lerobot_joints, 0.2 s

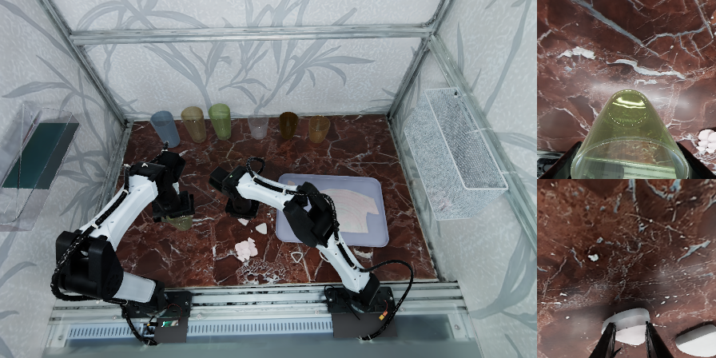R joints 52 134 109 -65 0 65, 278 48 22, -1 0 -100, -22 -97 0, 26. L joints -14 85 66 -71 0 -27, 240 243 122, -1 0 -100, 22 -98 0, 72. Camera -132 -36 963, 51 0 -86, -2 -100 -1
{"right_j1.pos": 52.0, "right_j2.pos": 133.6, "right_j3.pos": 108.8, "right_j4.pos": -65.1, "right_j5.pos": -0.2, "right_j6.pos": 64.6, "right_grip.pos": 28, "left_j1.pos": -14.1, "left_j2.pos": 84.8, "left_j3.pos": 66.0, "left_j4.pos": -70.6, "left_j5.pos": -0.1, "left_j6.pos": -26.7, "left_grip.pos": 76}

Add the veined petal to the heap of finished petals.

{"right_j1.pos": 52.0, "right_j2.pos": 132.8, "right_j3.pos": 112.3, "right_j4.pos": -70.2, "right_j5.pos": 0.0, "right_j6.pos": 64.2, "right_grip.pos": 19, "left_j1.pos": -14.1, "left_j2.pos": 84.8, "left_j3.pos": 66.0, "left_j4.pos": -70.6, "left_j5.pos": -0.1, "left_j6.pos": -26.7, "left_grip.pos": 55}
